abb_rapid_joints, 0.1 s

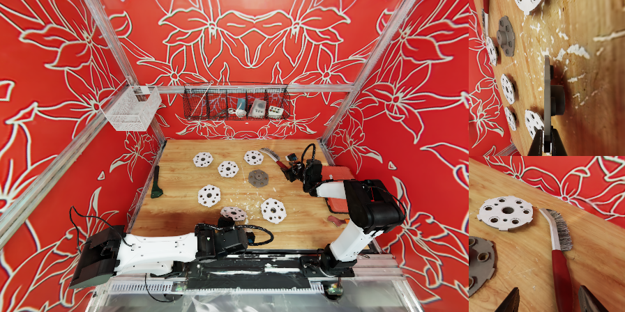R joints 3 105 43 32 -19 -22, 454 -225 87, 81 38 -45, 50 -85 18, 57. L joints -78 68 31 -25 -42 38, 157 88 97, 72 -20 -67, -65 17 -75, 6. Camera -60 64 791, 64 1 -76, 0 -100 -1
T_ROB_R: MoveAbsJ [3.3,104.7,43.0,31.5,-19.2,-22.4], vmax, fine, tool0;
T_ROB_R: g_MoveTo 56.7;
T_ROB_L: MoveAbsJ [-78.5,67.5,30.5,-25.2,-41.7,38.2], vmax, fine, tool0;
T_ROB_L: g_MoveTo 5.7;

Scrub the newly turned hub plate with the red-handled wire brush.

T_ROB_R: MoveAbsJ [1.4,111.0,50.6,26.0,-24.5,-20.8], vmax, fine, tool0;
T_ROB_R: g_MoveTo 55.6;
T_ROB_L: MoveAbsJ [-79.6,69.3,27.8,-20.4,-49.0,36.3], vmax, fine, tool0;
T_ROB_L: g_MoveTo 0.0;
